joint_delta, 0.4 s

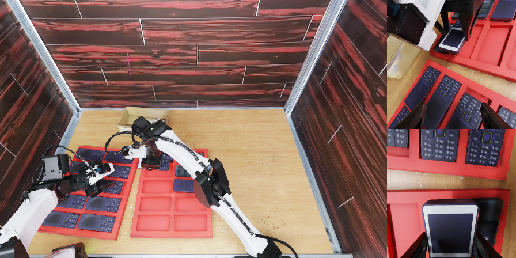R joints 47 148 150 -77 -8 -43, 363 106 84, 7 27 -96, 100 0 8, 53. L joints 12 66 37 -26 43 72, 284 247 126, 54 -58 -61, -84 -41 -36, 65. Camera -109 -79 879, 63 1 -77, 0 -100 -1

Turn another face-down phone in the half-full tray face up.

R499516494482493507460 L500505504489508498499
